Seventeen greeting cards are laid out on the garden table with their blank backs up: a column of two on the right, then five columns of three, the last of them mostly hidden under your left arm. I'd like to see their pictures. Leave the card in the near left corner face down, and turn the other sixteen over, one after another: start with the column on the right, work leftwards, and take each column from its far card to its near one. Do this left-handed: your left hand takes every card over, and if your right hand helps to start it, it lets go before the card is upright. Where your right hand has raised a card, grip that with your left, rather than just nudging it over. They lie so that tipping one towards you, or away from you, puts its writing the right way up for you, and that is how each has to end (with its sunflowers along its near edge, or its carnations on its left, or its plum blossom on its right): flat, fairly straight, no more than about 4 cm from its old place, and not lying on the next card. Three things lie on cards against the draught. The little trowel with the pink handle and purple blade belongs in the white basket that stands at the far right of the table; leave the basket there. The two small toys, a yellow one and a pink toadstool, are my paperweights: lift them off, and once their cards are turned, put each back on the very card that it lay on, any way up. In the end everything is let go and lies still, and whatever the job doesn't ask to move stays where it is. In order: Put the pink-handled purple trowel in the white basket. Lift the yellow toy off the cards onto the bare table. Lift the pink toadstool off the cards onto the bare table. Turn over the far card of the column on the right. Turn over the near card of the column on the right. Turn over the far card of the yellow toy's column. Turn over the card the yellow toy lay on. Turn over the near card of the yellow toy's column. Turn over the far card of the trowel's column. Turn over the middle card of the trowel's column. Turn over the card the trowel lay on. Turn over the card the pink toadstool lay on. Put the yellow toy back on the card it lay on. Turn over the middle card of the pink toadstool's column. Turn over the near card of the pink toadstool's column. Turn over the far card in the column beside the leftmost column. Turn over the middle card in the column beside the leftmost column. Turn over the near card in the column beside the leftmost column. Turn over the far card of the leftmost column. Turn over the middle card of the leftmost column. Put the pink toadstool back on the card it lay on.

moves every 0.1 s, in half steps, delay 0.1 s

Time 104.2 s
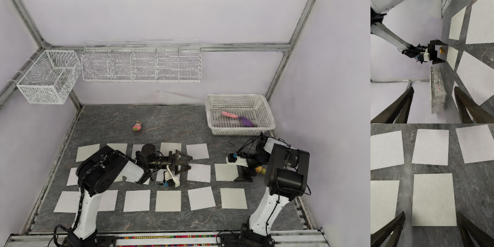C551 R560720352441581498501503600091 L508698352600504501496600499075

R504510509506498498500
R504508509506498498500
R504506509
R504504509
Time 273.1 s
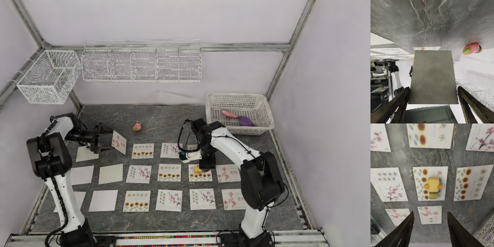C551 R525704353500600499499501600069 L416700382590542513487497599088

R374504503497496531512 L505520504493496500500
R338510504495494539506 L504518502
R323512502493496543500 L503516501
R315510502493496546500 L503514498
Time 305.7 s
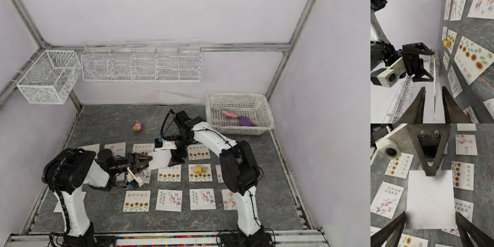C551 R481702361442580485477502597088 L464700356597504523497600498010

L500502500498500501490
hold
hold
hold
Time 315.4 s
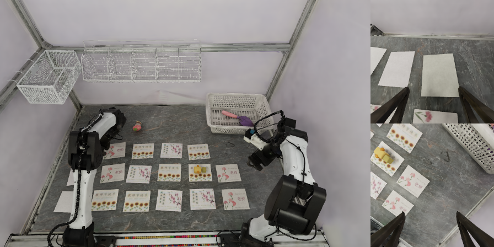C551 R578691353477594525575501566091 L384715378428566478480511597091

L487508521513502520500
L489508520511504517500
L491504516508504516500
L490498514507504514500
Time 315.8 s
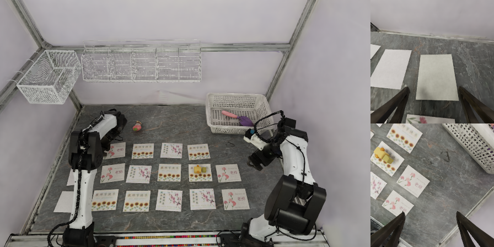C551 R578691353477594525575501566091 L383718379427565480479506598091

L491494516506504515500
L490492514506504515500
L492492513506504515500
L492490513506504515500
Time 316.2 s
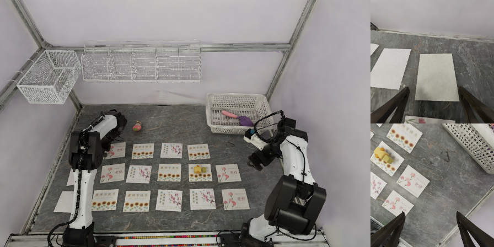C551 R578691353477594525575501566091 L383719379426565480478505598091

L492492513505504514500
L494494509504504509500
L496494508503502505500
L497494507
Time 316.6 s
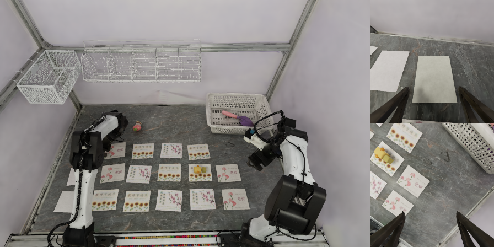C551 R578691353477594525575501566091 L382718380423561483480502598091

L499496503
L501496502
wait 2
L503504501
L504512499500498500500
L504518499
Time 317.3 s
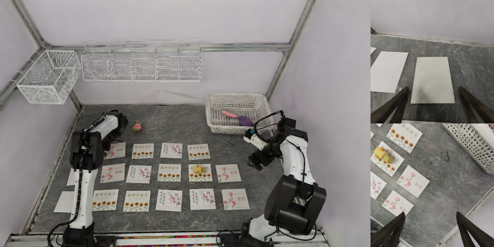C551 R578691353477594525575501566091 L382718381422560483480501598091

L503522498
L502522496
L502518496
L501514494
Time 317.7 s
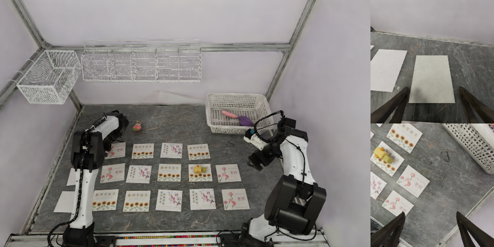C551 R578691353477594525575501566091 L383719381422560484480500598091

L501514494
L502514492
L502512492
L502512492
L502512492
L501510494
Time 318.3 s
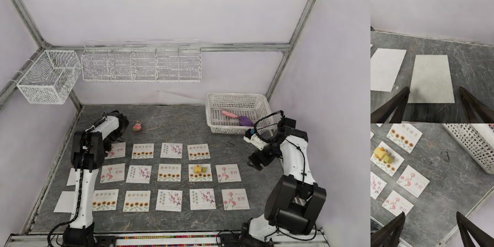C551 R578691353477594525575501566091 L383720381422560484479500598091

L502506496
L501502497
hold
hold
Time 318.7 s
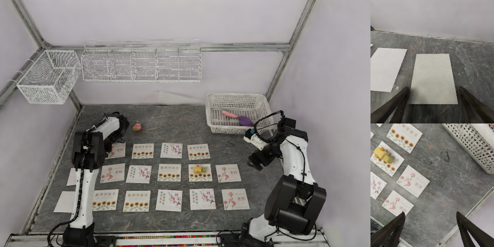C551 R578691353477594525575501566091 L383721381422560483479501598091

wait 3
L500500500
hold
L500502500
hold
hold
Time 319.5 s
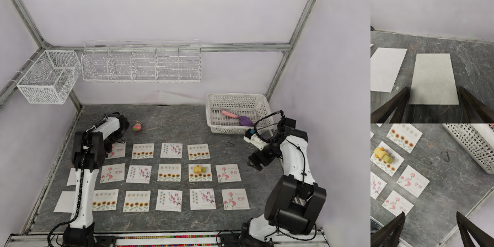C551 R578691353477594525575501566091 L383722381422560483479502598091

L500502500
L500504500
L500506500
L500508500
L500506500
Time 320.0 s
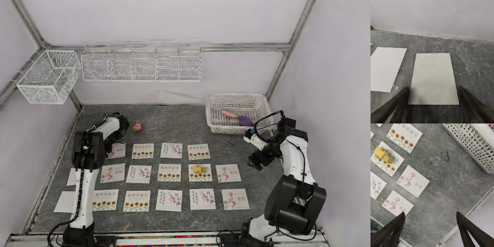C551 R578691353477594525575501566091 L383722381422560483479501598091

L500506500
L500506500
L500506500
L500506500499498498494
L500506500499500498494
